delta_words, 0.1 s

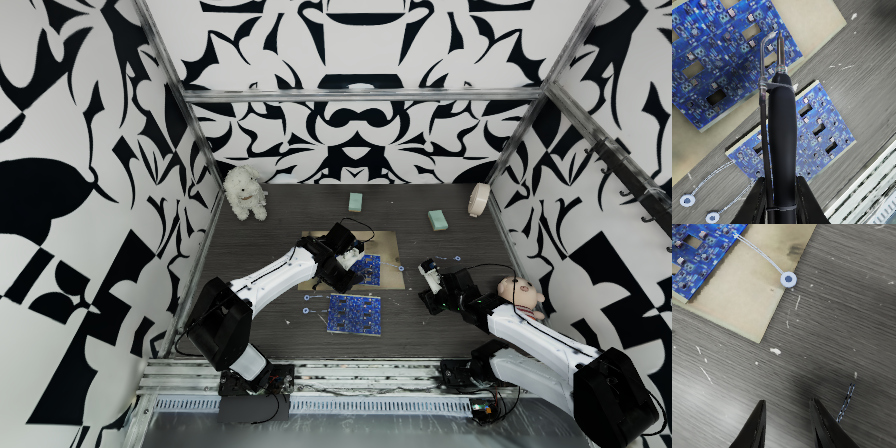R 283 849 361, -27 82 51, 89 2 45, 33. L 29 778 358, 36 93 7, 73 -23 -65, 18. Camera 900, 0 80 60, 100 0 0

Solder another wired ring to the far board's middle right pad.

R right 27 up 2 near 16 tipaway 1 cw 19 tipright 1 open 1 L left 1 down 3 tipnear 1 tipleft 1 close 18
